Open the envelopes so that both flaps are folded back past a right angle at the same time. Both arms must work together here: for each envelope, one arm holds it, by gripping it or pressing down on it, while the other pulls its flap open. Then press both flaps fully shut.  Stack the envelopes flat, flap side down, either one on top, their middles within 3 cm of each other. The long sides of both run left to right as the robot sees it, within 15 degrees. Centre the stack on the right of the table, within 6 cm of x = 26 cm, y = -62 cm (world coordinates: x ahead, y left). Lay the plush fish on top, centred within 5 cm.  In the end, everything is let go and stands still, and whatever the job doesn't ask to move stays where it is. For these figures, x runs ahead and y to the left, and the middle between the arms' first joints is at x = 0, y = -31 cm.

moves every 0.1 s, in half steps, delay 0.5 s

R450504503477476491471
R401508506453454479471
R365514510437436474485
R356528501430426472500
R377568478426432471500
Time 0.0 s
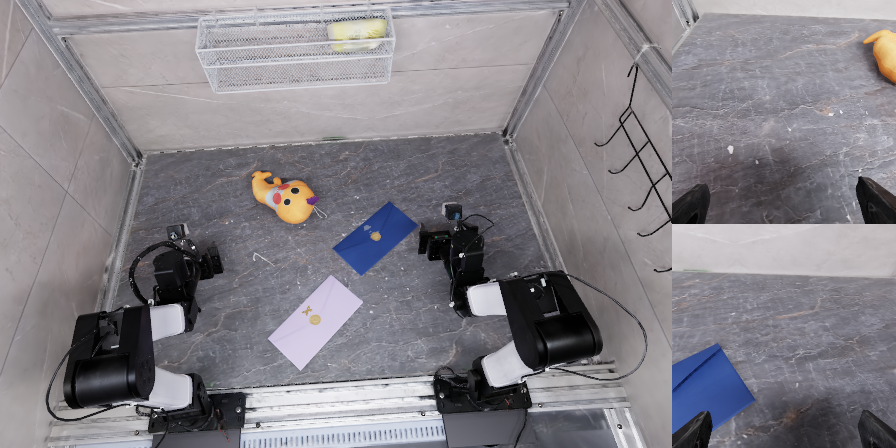C559 R562718383493537593599496509084 L410722370487547587599498516090

R396600462424438471500
R421598453435448476500
R436572458449456481500
R456544467465468488500
R467526476476476493500
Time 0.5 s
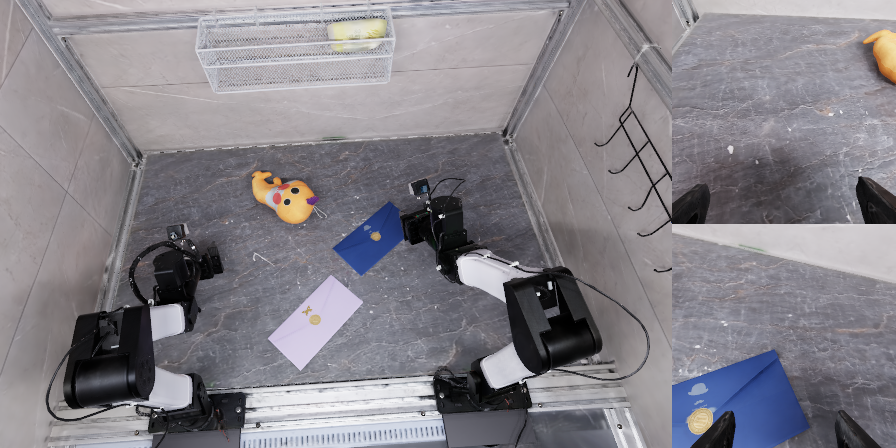C559 R540714391471559575590492542062 L410722370487547587599498516090

R479516481484484497500
R487510485488488497500
R489504489492492500500
R488500493496492500500
R488500495496494502500
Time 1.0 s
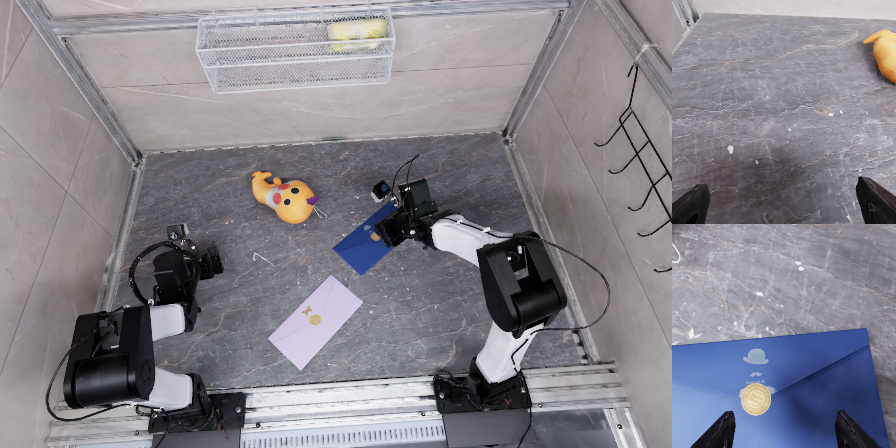C559 R528727387464581546577498563062 L410722370487547587599498516090

R488500495498494500500
R490500497
R494500498
hold
hold
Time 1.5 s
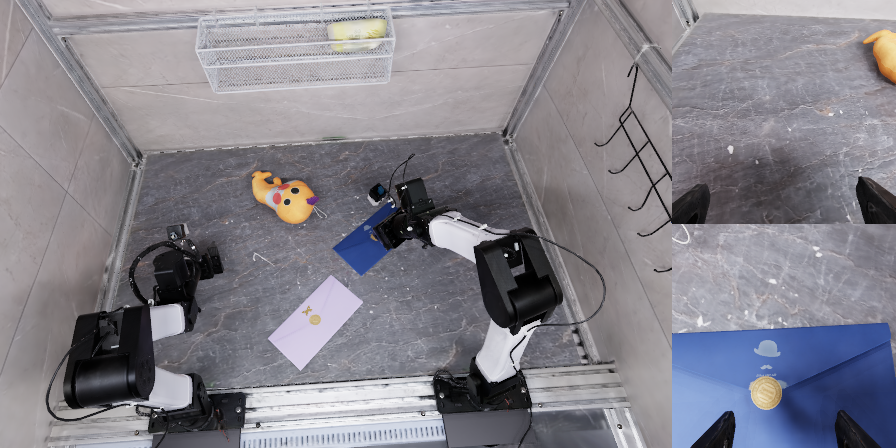C559 R528728386463583542575500566062 L410722370487547587599498516090

hold
R479504519500500502500
R456510537500498502500
R441516550
R437520550498498502500
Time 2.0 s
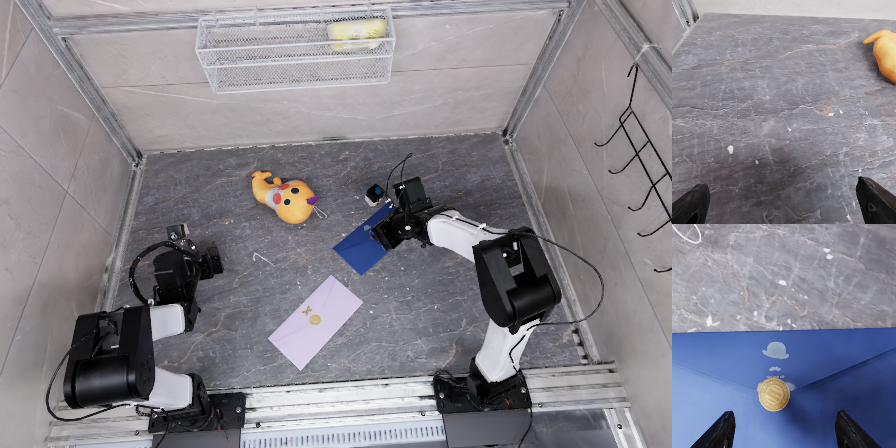C559 R526728385463583541574500568062 L410722370487547587599498516090

R445528547
R451534547
R472536528
R491534513
R504526506500506500500
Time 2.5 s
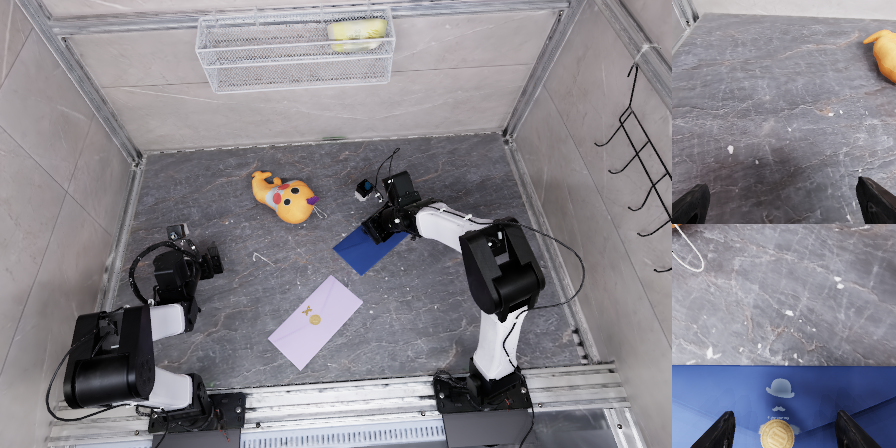C559 R518730392461583539571500571062 L410722370487547587599498516090

R505522508502506500500
R506518506502506500500
R508516504502506500500
R508512500500506500500
R510514499500506498500
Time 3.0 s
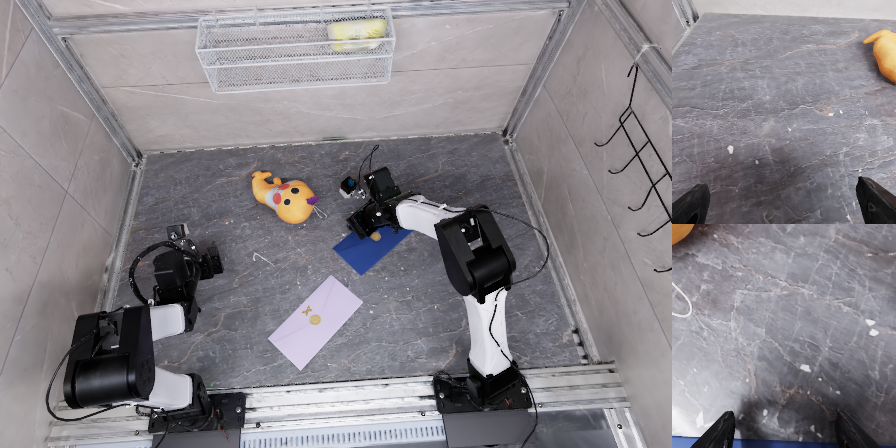C559 R511737397460584537570502571062 L410722370487547587599498516090

R510514499498506498500
R510516497498506498500
R510514497498506498500
R508512497
R508512495
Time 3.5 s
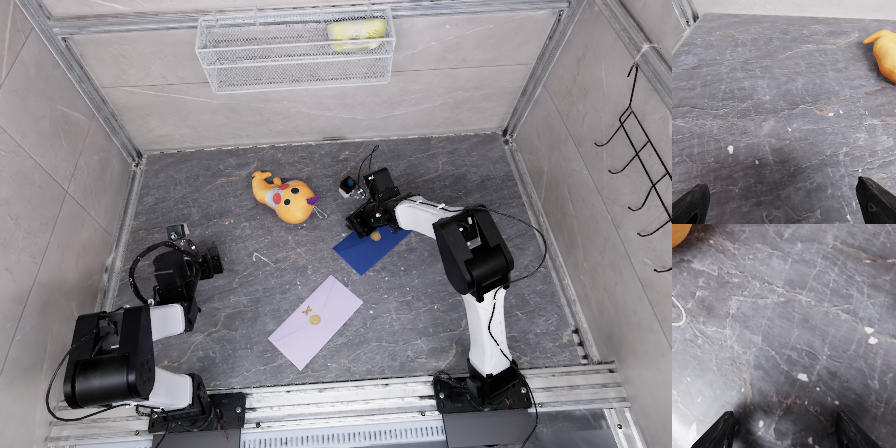C559 R511737399459583538570501571062 L410722370487547587599498516090

R508512493
R508512493
R506512492
R507510490
R515508483 L500500500500500500460
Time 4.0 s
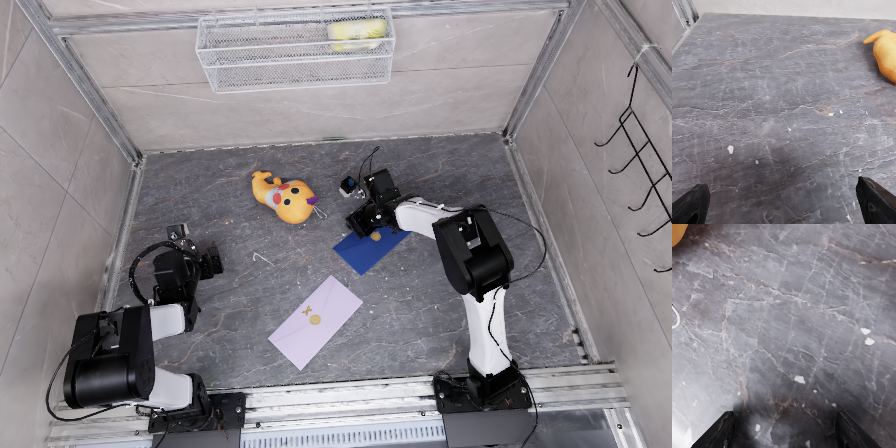C559 R511737399459582540571501570062 L410722370487547587599498516090

R523506477 L500500500500500500460
R528504472496506498500 L500500500500500500460
R532504464494508496500 L500500500500500500460
R536504464492512496500 L500500500500500500460
R538504466492514496500 L500500500500500500477
R540504466492514496500
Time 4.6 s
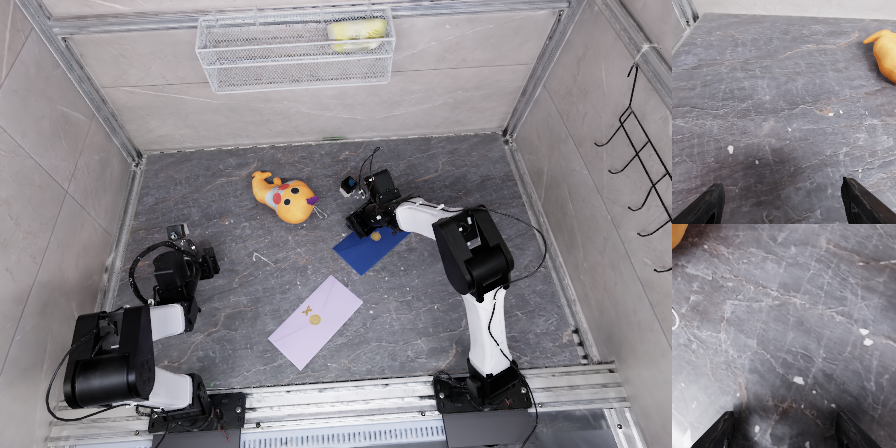C559 R511737399459581542571500570062 L410722370487547587599498516051

R542504467494514496500
R542504467494516496500
R542506467492516496500
R544506467492516496500
R544506467492516496500
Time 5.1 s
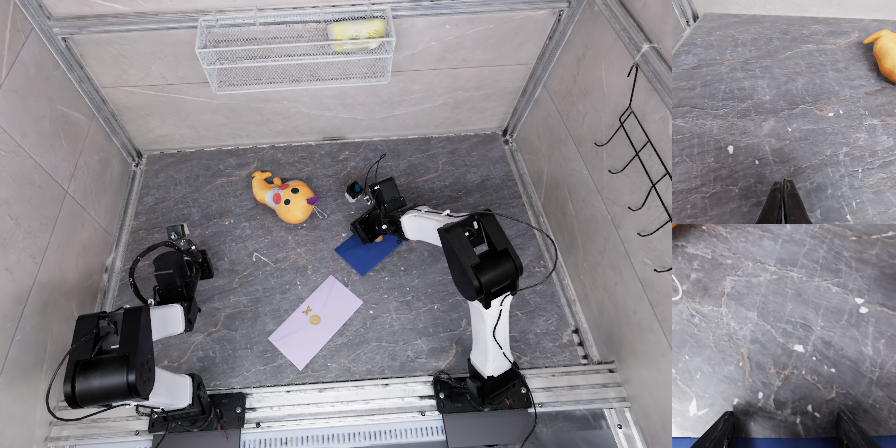C559 R515737394461581544575500566062 L410722370487547587599498516000

R544508465492516496500
R544508465492518496500
R536506472492514496500
R529506480492510496500
R519494491492506496500
